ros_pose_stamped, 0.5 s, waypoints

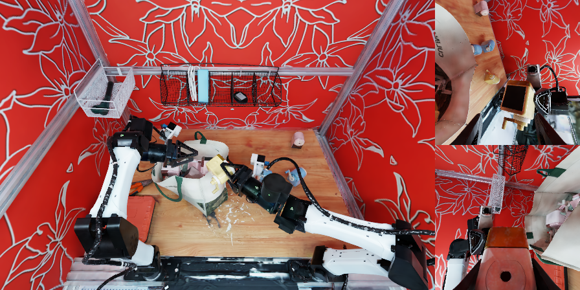R 240 40 324, 66 75 -2, 11 -13 -98, 48. L 282 154 340, 14 -94 -32, -27 -34 90, 57. Camera -135 67 880, 65 0 -76, 0 -100 0
right_pose: {position: {x: 0.2399, y: 0.0402, z: 0.3235}, orientation: {x: -0.688, y: 0.194, z: -0.302, w: 0.631}}
right_gripper: {position: 0.0478}
left_pose: {position: {x: 0.2818, y: 0.1539, z: 0.3402}, orientation: {x: 0.808, y: -0.070, z: 0.134, w: 0.569}}
left_gripper: {position: 0.0574}

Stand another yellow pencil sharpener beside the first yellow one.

right_pose: {position: {x: 0.2496, y: -0.0340, z: 0.3089}, orientation: {x: -0.796, y: 0.210, z: -0.283, w: 0.493}}
right_gripper: {position: 0.0050}
left_pose: {position: {x: 0.3197, y: 0.1688, z: 0.2874}, orientation: {x: 0.894, y: -0.092, z: 0.089, w: 0.430}}
left_gripper: {position: 0.0567}
